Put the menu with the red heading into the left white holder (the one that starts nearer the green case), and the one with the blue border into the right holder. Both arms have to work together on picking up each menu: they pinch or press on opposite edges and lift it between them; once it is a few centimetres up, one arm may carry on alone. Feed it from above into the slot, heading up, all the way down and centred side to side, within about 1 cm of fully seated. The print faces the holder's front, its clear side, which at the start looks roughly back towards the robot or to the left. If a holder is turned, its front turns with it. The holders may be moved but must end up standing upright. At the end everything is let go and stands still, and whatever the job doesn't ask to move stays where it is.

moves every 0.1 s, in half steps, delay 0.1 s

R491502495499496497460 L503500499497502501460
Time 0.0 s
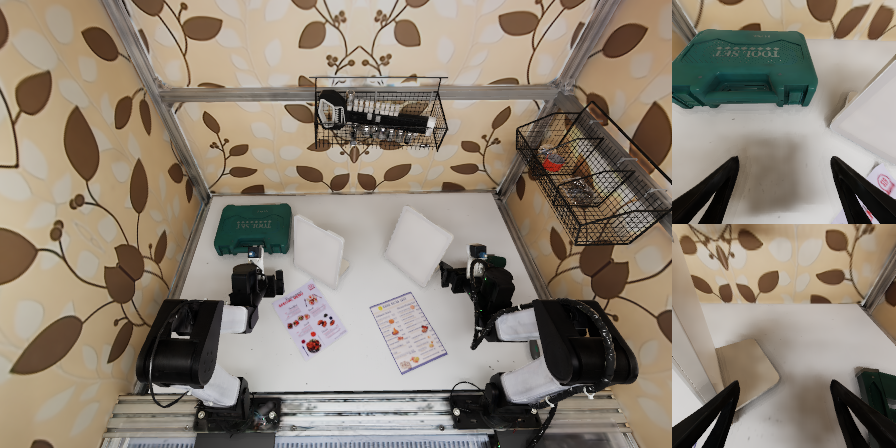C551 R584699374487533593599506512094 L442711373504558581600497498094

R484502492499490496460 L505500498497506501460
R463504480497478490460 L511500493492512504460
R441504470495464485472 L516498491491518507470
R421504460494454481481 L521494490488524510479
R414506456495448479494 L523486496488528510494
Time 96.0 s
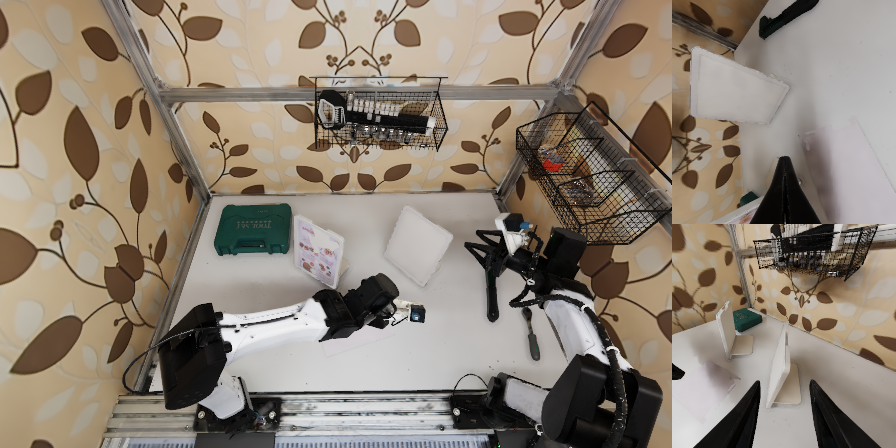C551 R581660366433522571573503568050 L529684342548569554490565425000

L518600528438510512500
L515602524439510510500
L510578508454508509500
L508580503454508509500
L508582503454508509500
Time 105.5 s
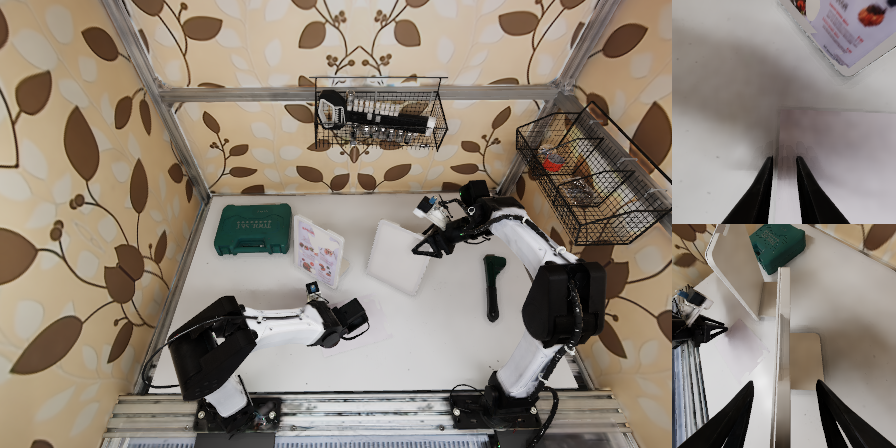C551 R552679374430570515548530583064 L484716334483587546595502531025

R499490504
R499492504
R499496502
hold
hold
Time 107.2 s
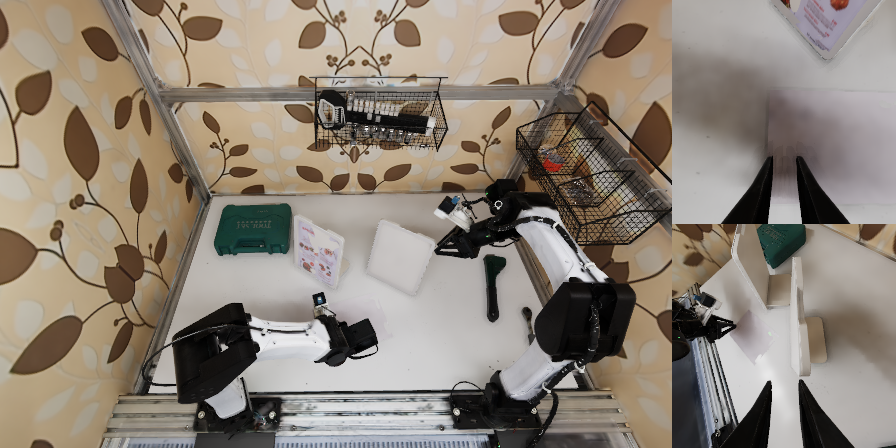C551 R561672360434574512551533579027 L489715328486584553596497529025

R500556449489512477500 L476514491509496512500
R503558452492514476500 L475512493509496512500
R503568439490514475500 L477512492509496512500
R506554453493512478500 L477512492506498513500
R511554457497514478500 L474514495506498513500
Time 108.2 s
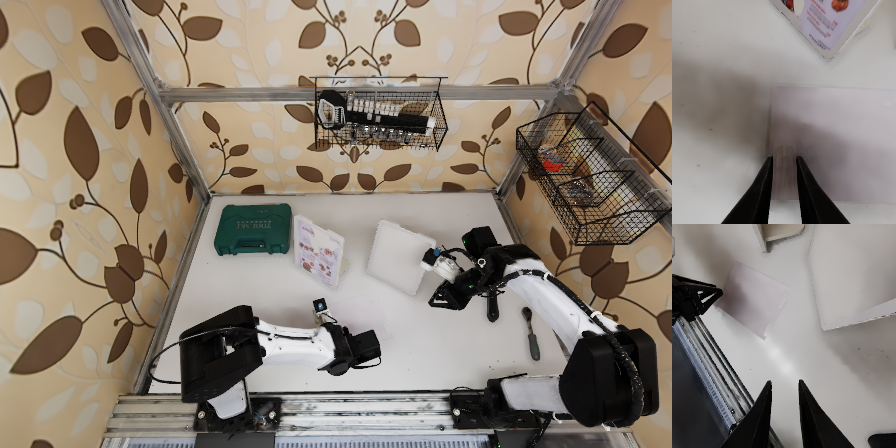C551 R558691338451587506565531570027 L489716326483581556595498531025

R478576501502534465500 L485506499502500507500
R467566526505542462500 L494502500
R477542547511540470500
R470538553516544474500
R460532556522546476500
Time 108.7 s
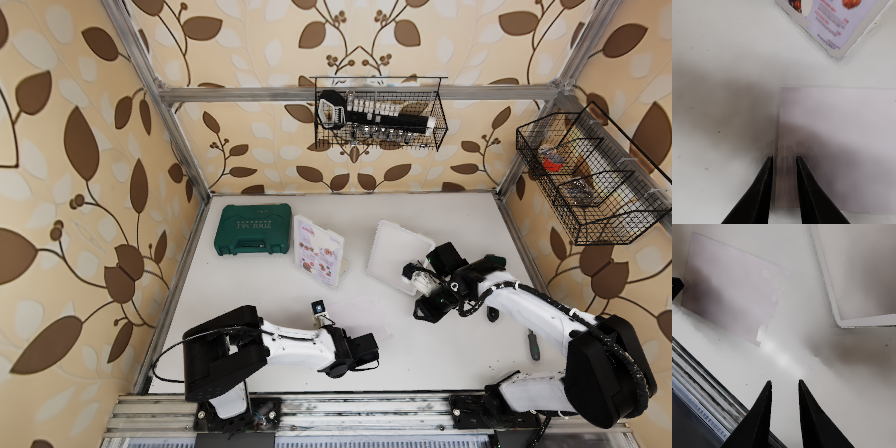C551 R550704336470595510578519559027 L486717326480580557595502531025

R458526551523542478500
R446522548527544484500
R445516550531546490500
R441512546532544493500
R450516544531540496500
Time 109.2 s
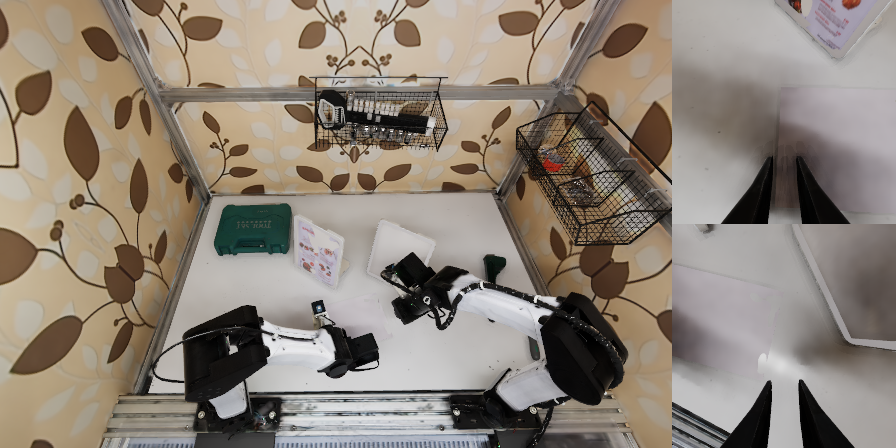C551 R539709339481596521588507548027 L486717326480580557595502531025

R464518540530536498500
R476518536528530500500
R482518532523526500500
R490518526520522499500
R499516521516518497500
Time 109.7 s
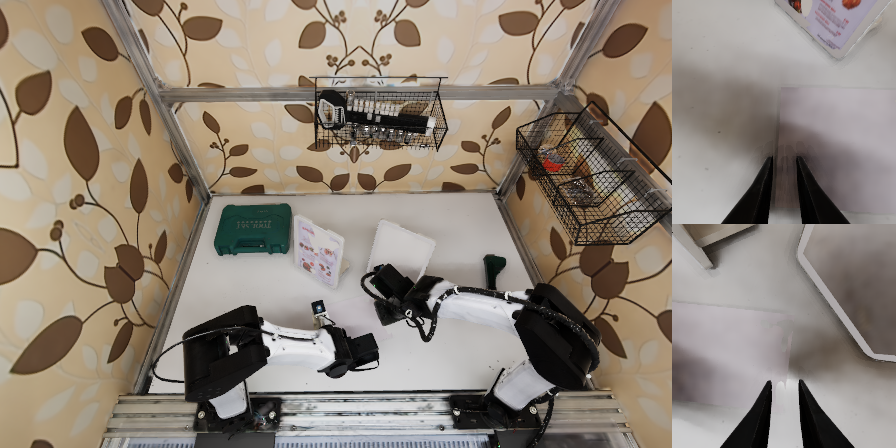C551 R530713342484593533594503535027 L486717326480580557595502531025

R506516517514514497500
R510520514513510494500
R513526511511508493500
R514530509509508493500
R514528509509508493500
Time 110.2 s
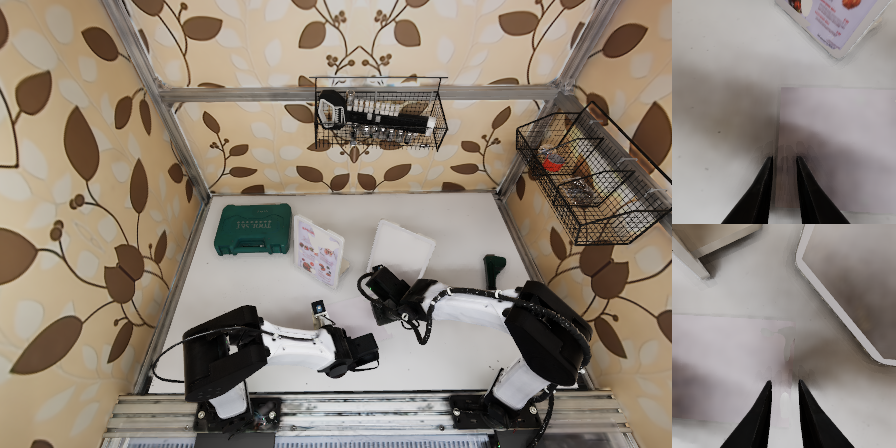C551 R529715343485592536595503532027 L486717326480580557595502531025

R514520509511506493500
R514514509511506493500
R514510507511506493500
R514508509508506495500
R514508507508506495500
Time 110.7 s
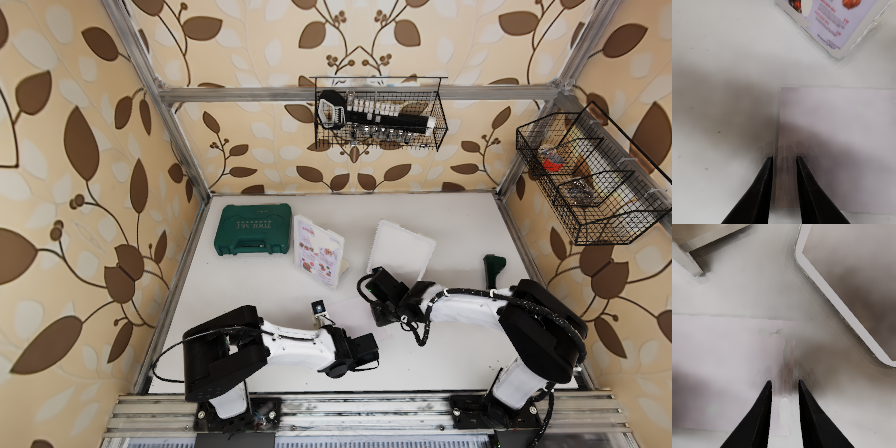C551 R529717343485592537595503531027 L486717326480580557595502531025

R516508508509506493500
R514508507506506494500
R509504505506504496500
R505502504
hold
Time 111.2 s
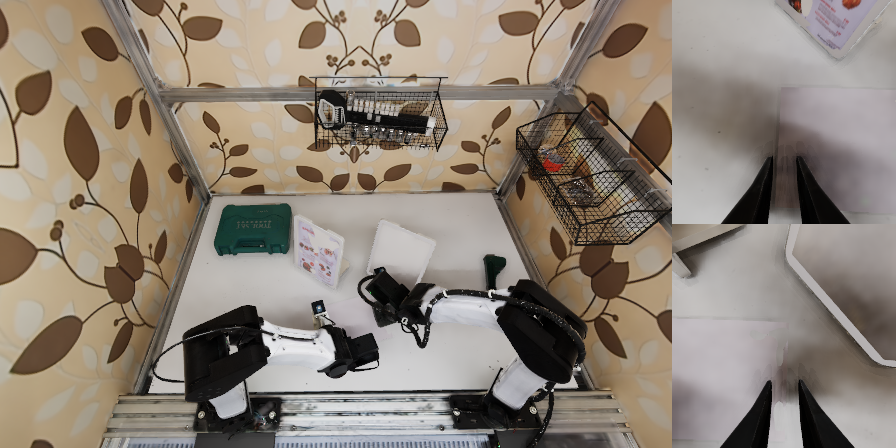C551 R530718344488591541596499529027 L486717326480580557595502531025

hold
hold
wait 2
R498506493498502499500 L498504499501502498500
R498510489498504499500 L496508499501504498500
R497512486 L494512498501506498500
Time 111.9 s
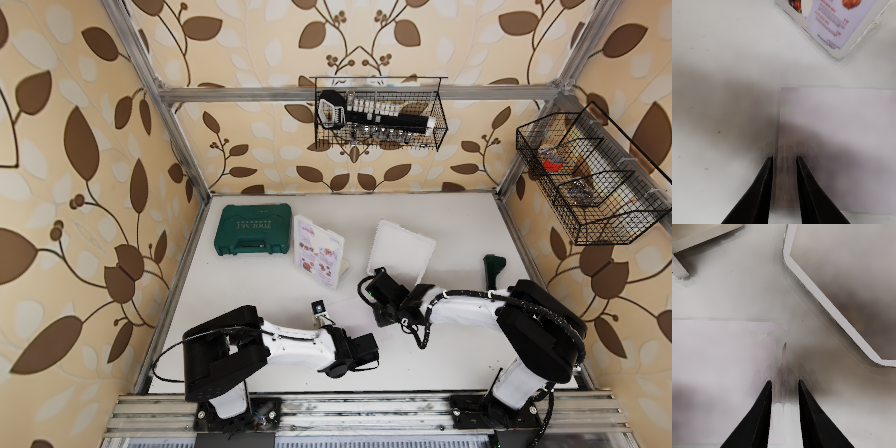C551 R530718344489591541596499528027 L486717326480580557595502531025

R499514491 L496512499
R501512498 L502510501
R501510503 L506510502
R501510503 L505512504
R501508503 L503512503
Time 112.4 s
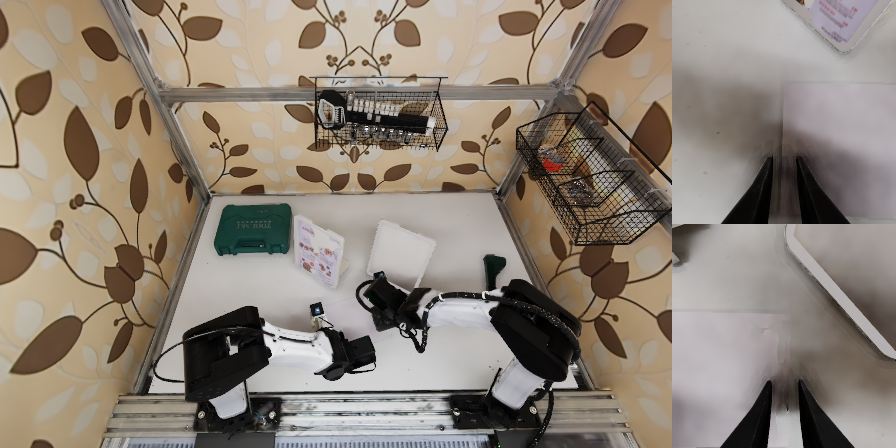C551 R530721342490591540596499527027 L485720325481580557596502529025

R501508503 L501512503
R502506501 L499508502
R502506501 L499506502
R504506499 L499504502
R504506499 L499504502
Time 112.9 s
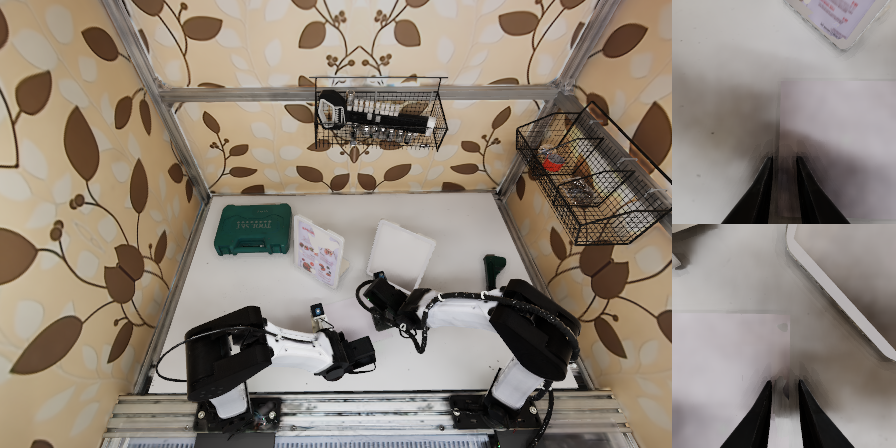C551 R530721343489590541596499527027 L486721326482580558596501529025

R503506499 L497504501
R503506499 L497504501
R503506499
R503506499
R503506499
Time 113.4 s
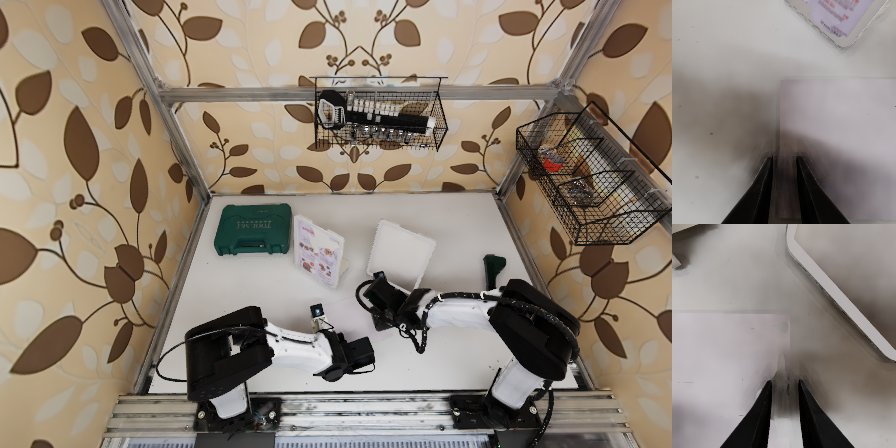C551 R530721343489590541596499527027 L486721326482580558596501528025

R503506497
R504506499
R503506497
R503504497
R505502498 L500502500
R504502499498502499474 L500502500500500500474
R503502497498502499474 L500502500499500502474
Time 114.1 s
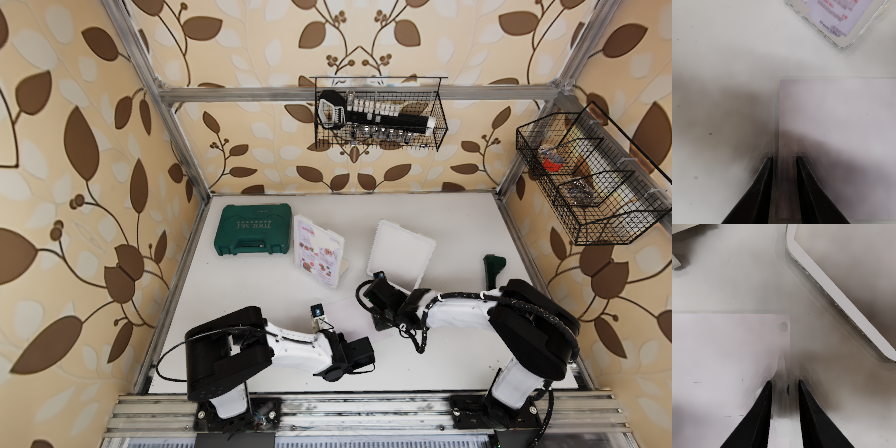C551 R529721343488590542596500527011 L486721326483579558596501528011

R506504494497502497490 L499502497497500501489
R505502493496500499493 L501502498497500501492
R505502493496500499493 L501500498498500499492
R505502493496500499493 L501500498498500499492
R505502493
R505502493
R505502493
R505502493
R504502495
R502502494
R501502496
R501502496
R503500497
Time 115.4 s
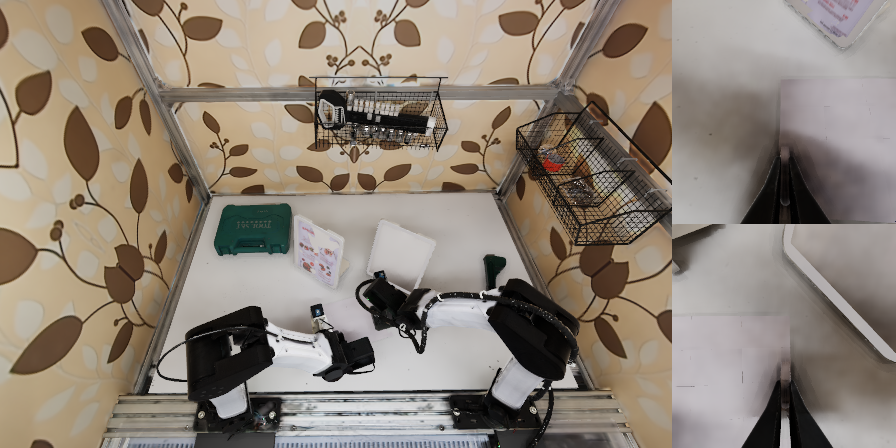C551 R530721343489590542597499526008 L486721326482580558596501528008

R503500497
hold
hold
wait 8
R500494500 L502494501
R498486499 L504486501
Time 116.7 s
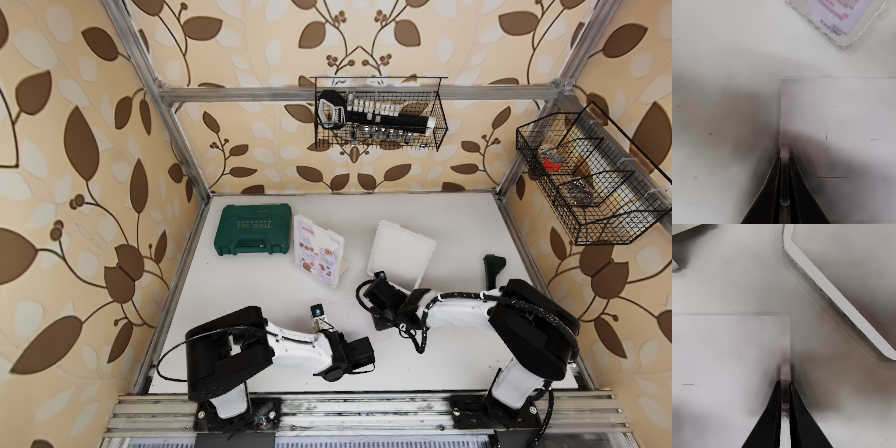C551 R530721343489590542597499526008 L486721325482580558596501528008

R498470499 L506474502502500494492
R495456502 L507460505505500491492
R488432509504500499493 L509442510510500484492
R479410516510500502493 L508432514515498482492
R475390523513500505493 L509426516516498480492
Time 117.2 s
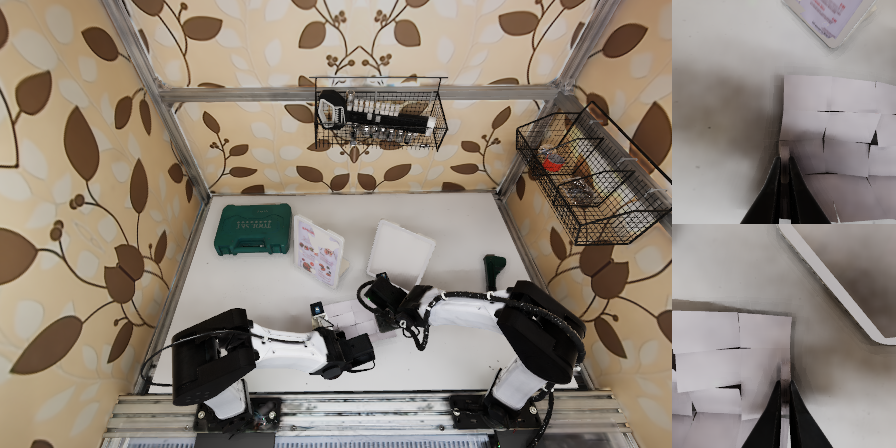C551 R533717339495594534596495527008 L488716324490582556596493527008

R474384525517500506493 L513424517519498477492
R476396525517500506493 L515432518519496477492
R478412524517500506493 L516440521518496479492
R478438524517502506493 L512458519516496487492
R478454524516502508493 L510470519514496492492
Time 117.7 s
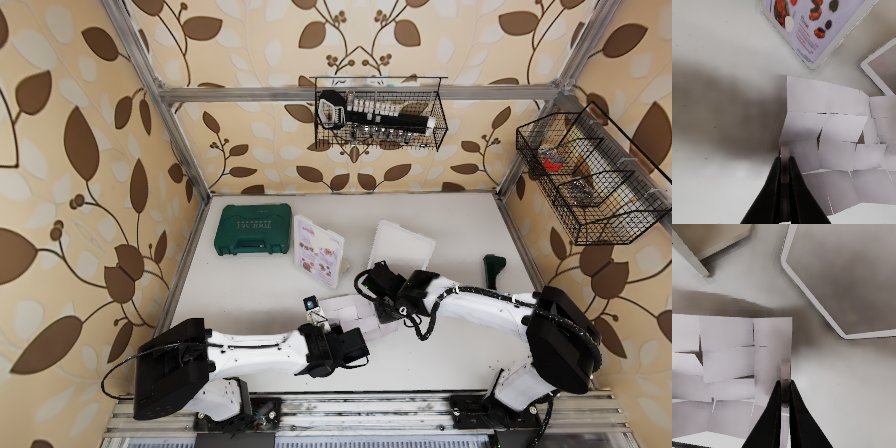C551 R532704339497594534596494528008 L489707325499581558595482527008

R475460527517502511493 L508476518513496494492
R471460532519502513493 L508476518513496494492
R466460534520502514493 L508476518513496494492
R466460534522502516493 L510476519513496494492
R468464531520500516493 L508478518513496494492
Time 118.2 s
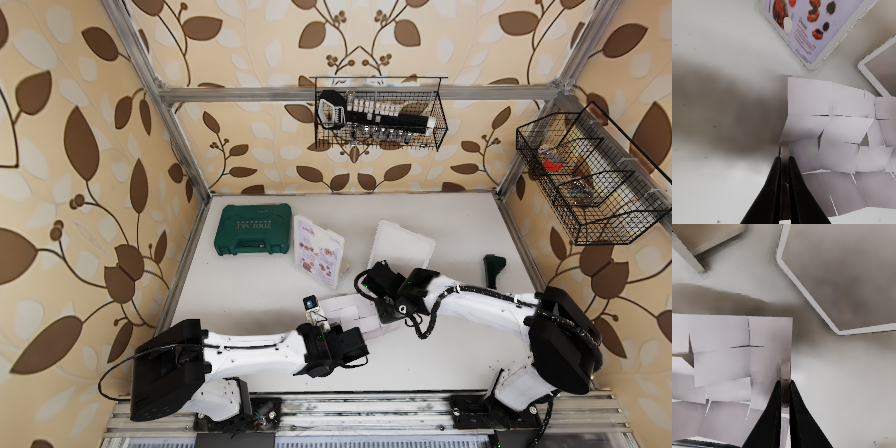C551 R532703339499594534596492527008 L490706325500581558595481527008

R476474525515500512493 L505482517512496496492
R482482519512500509493 L502488511510496497492
R487490512507500505493 L501492509505498498492
R494498506 L502496505
hold
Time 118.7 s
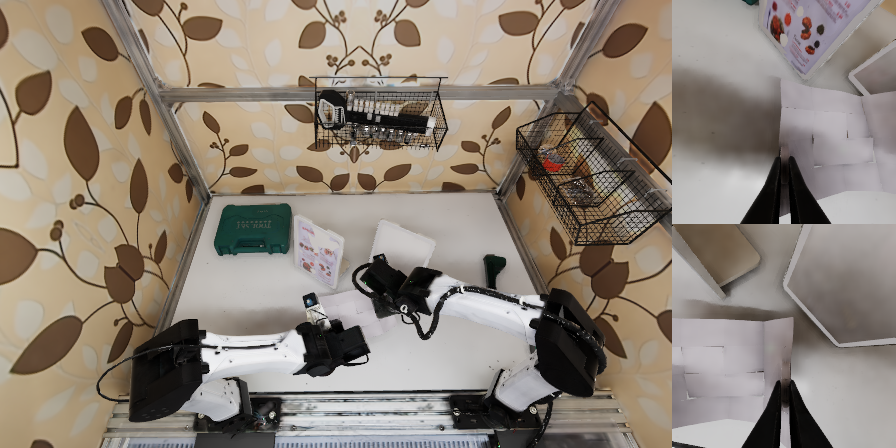C551 R529699343493591541596495526008 L490704327500578563594479527008

hold
hold
hold
hold
hold
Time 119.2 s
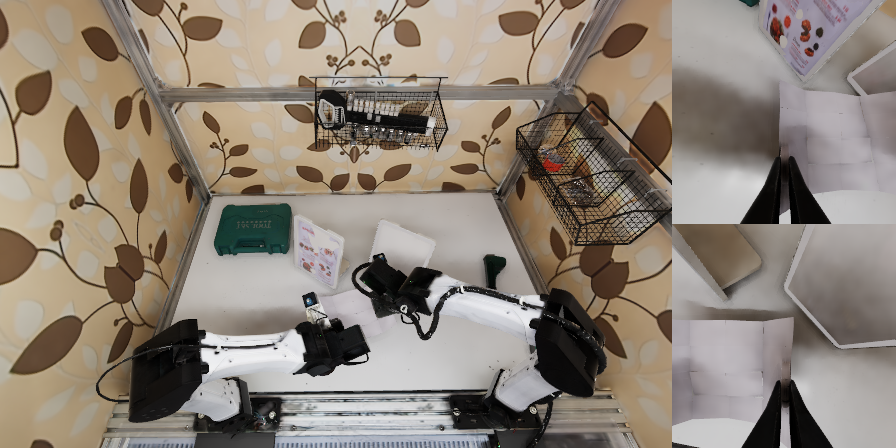C551 R529699343493591542596495526008 L490704327500578563594478527008

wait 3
R500494500499498496493 L505502498499500496492
R500488500500496494493 L511502500501498492492
R501468503501490481493 L523502506502496482492
R503458503502484471493 L535504510501496473492
R508448503502480460493 L544506514503494463492
R515450501501478451493 L548512513502492458492
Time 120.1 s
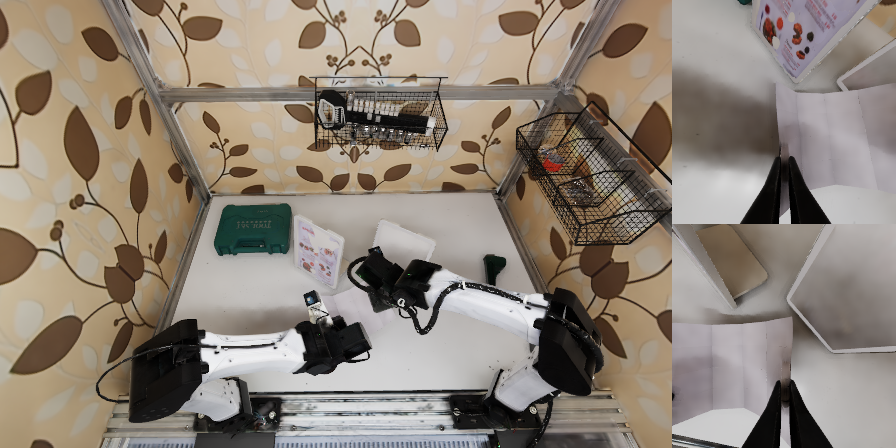C551 R526689345495589545594489531008 L495702329508575565590467528008

R522452497499478444493 L550516510501492456492
R527450497498476442493 L553516511502492454492
R530450498499476440493 L555516512502492454492
R532448499499476440493 L555518512502492454492
R534456500500472441493 L549516511501492458522
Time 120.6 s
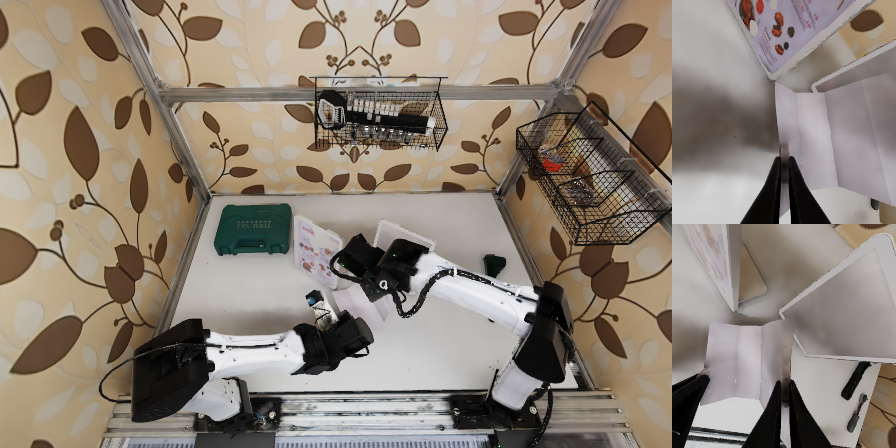C551 R524676347509587549585468542008 L503702332522569569578445530008

R535462502502470441493 L545512512500492460522
R537474505503464444493 L532504505498492463518
R535480510507460447493 L522500499498492470500
R529486515509458452493 L499490480497494478500
R525484518512456455493 L481480465497496486500
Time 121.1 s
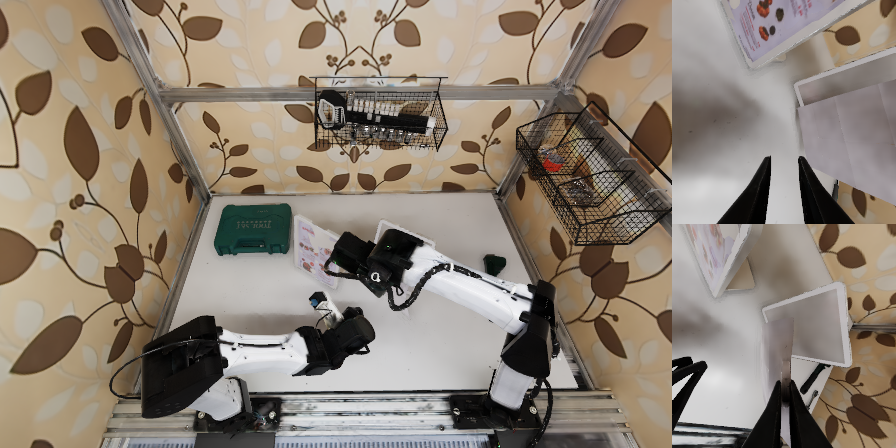C551 R527667350521579557561444556008 L510700335533561572561428534029

R521488518516452463493 L459472455497502497500
R518484519521450471493 L444472454497508508500
R513486522525448479493 L436498466499516527500
R507486528528448482493 L432522475499524542500
R501490532529448485493 L437540481500534553500
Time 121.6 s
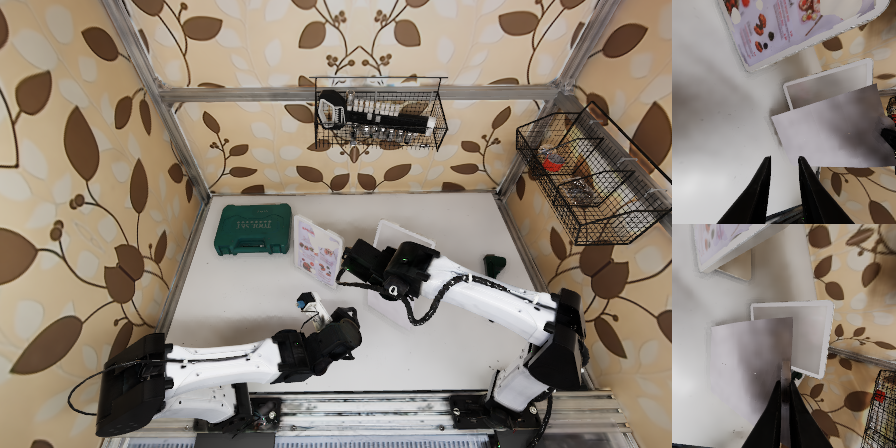C551 R531667351516571569534431564008 L505689330538558572558424530029

R498490535531450486493 L440544484498540557500
R497490537530450488493 L445540482499546555500
R493486536530448488493 L451536478500550553500
R490486533527450491493 L454538475499552551500
R484486526524454494493 L459538472498550546500
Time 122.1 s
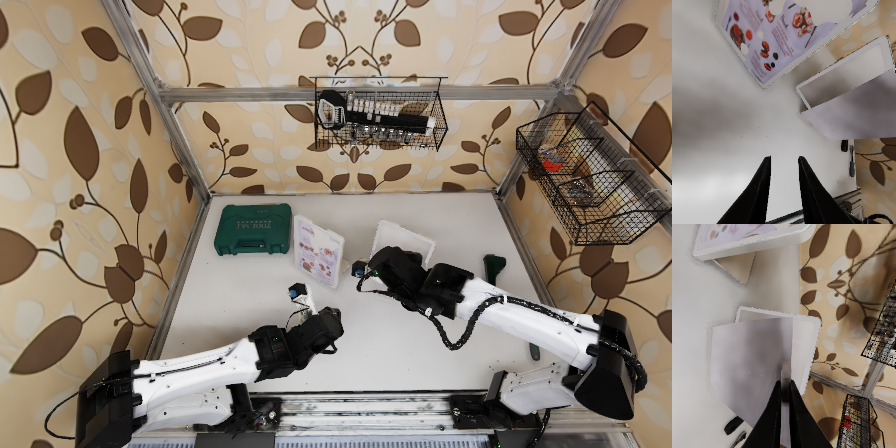C551 R535667355500559581508419559008 L494689330535566567580442515029

R481488523520462497493 L467540473496544539500
R479492516515470499493 L474538473496538535500
R483494513510478502493 L477536475495534530500
R486496508506482502493 L479534475497532526500
R492500505506486502493 L480530478496530522500
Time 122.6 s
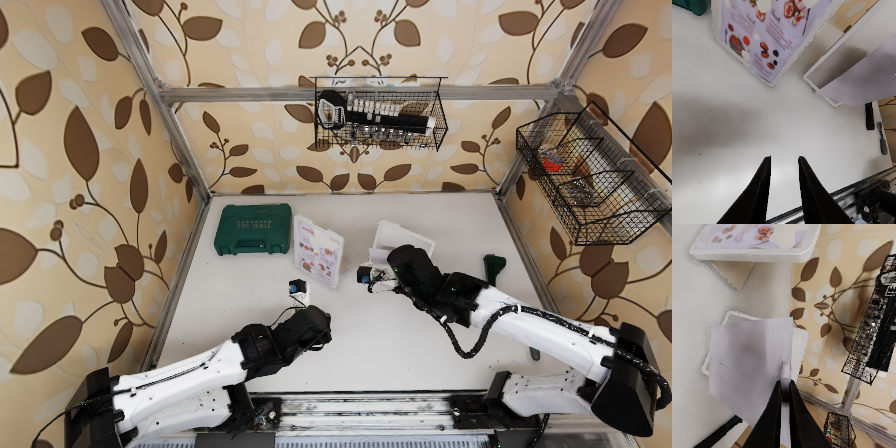C551 R534665358487551585494414551008 L488691328535572560591459496029

R493502502503490503493 L482530479497526520500
R496506501501492503493 L486530480496524518500
R495504502501494503493 L492530480495518515500
R497504501 L495528483494514511500
R497504501 L497526486495510507500
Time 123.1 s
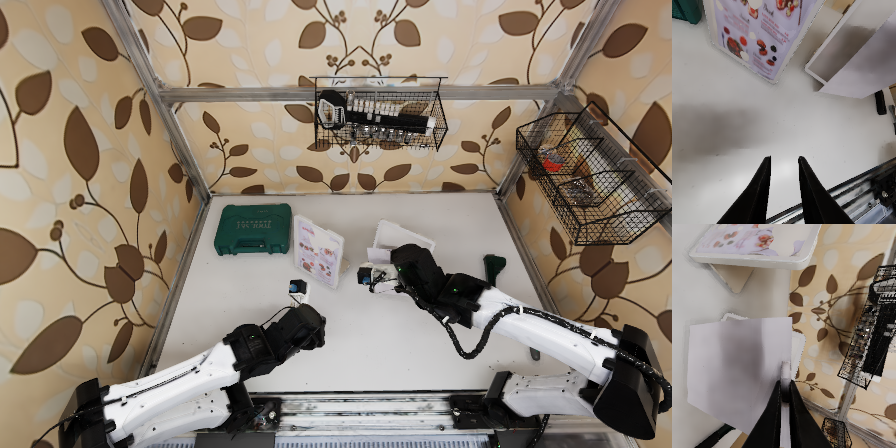C551 R533665359483550585492413549008 L485691326535574557593465487029

L498524489496508505500
L500522489496506505500
L501518492497504503500
L502510494
L503508497
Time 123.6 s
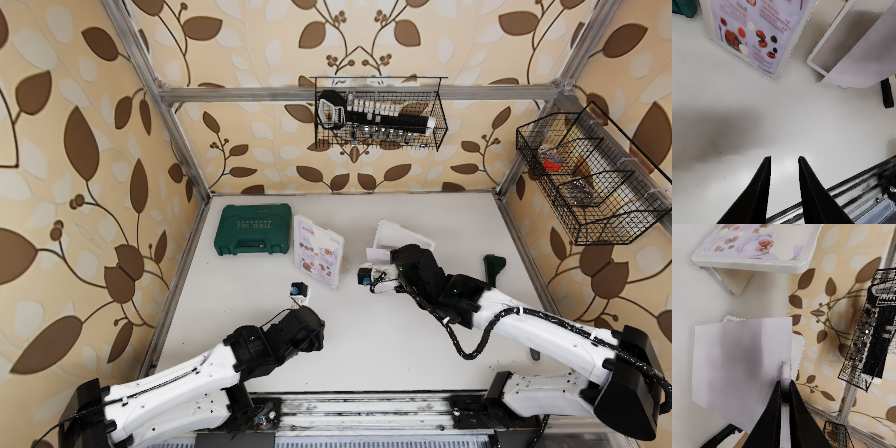C551 R533665359482550585493413549008 L485694325535576555593467485029

L503504499
hold
L504498501
hold
hold
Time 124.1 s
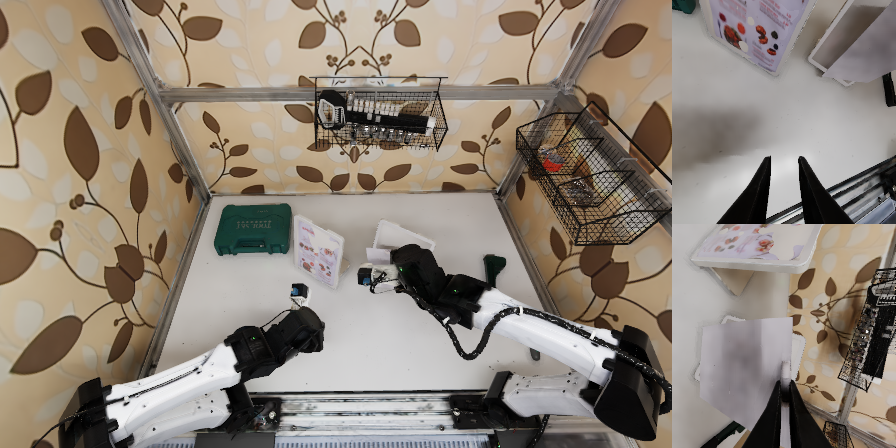C551 R533665359482550585493413549008 L485695325535576555593467485029

hold
hold
hold
hold
hold
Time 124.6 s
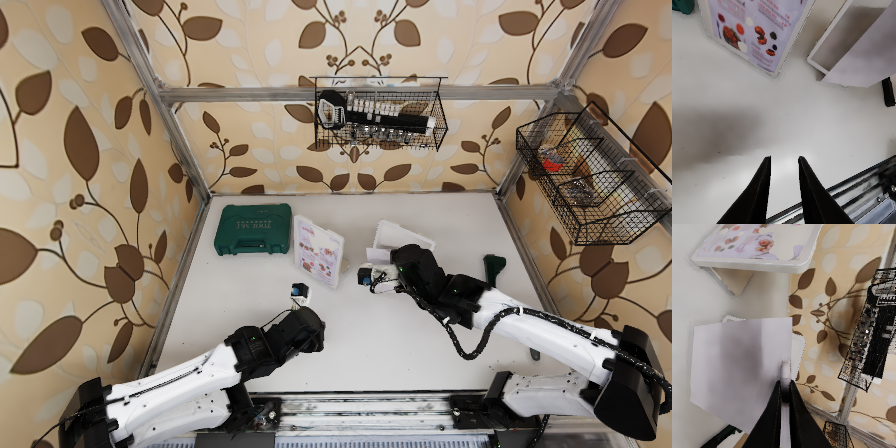C551 R533665359482550585493413549008 L485694325536576555593467485029

hold
hold
hold
hold
hold
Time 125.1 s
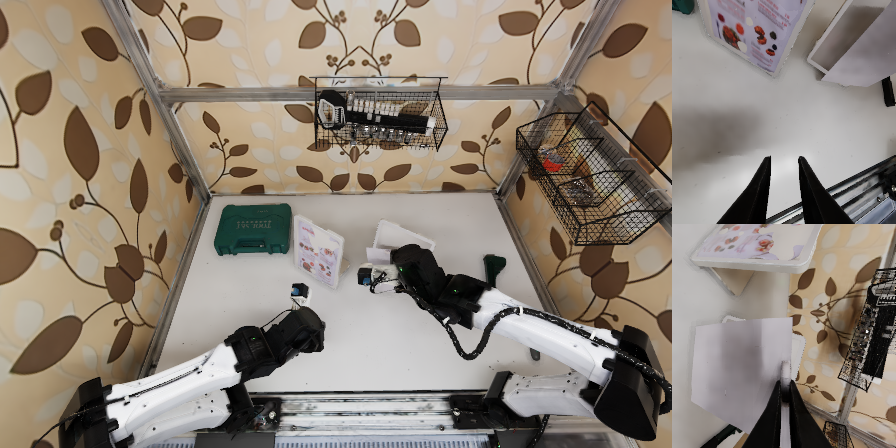C551 R533665359482550585493413549008 L485694325536576555593467485029

hold
hold
hold
hold
hold
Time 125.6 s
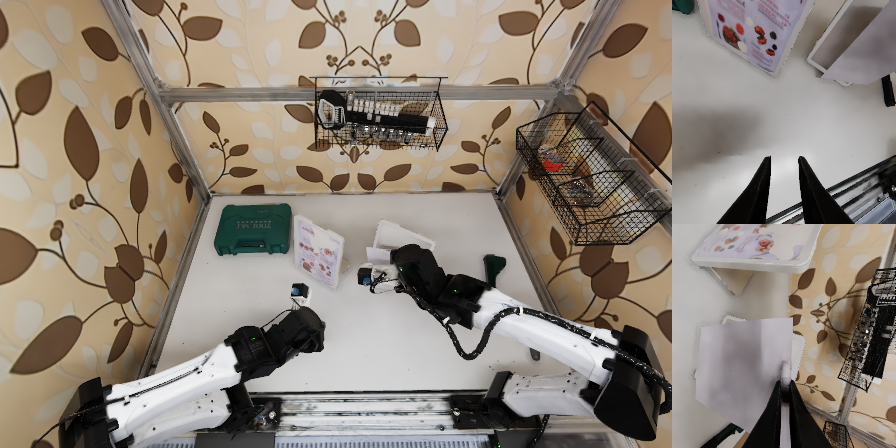C551 R533665359482550585493413549008 L485694325536576555593467485029

hold
hold
hold
hold
hold
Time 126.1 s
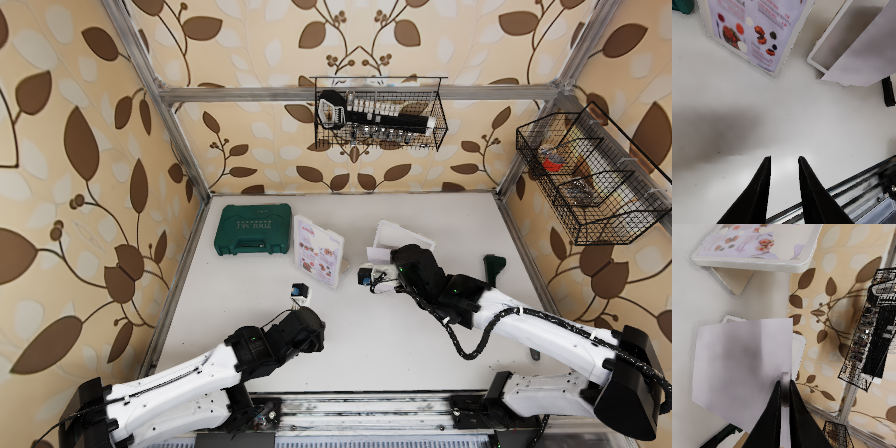C551 R533665359482550585492413549008 L485694325536576555593467485029

hold
hold
hold
hold
hold
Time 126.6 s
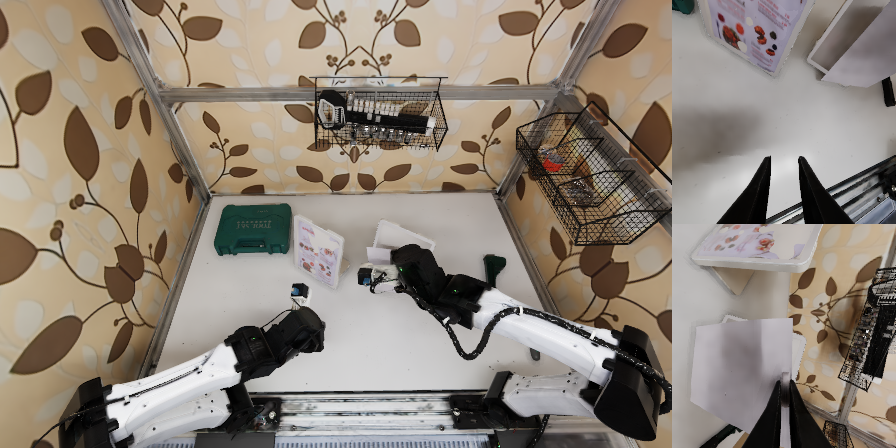C551 R533665359482550585492413549008 L485694325536576555593467485029

hold
hold
hold
hold
R500502500501500503493 L499500502499506504500
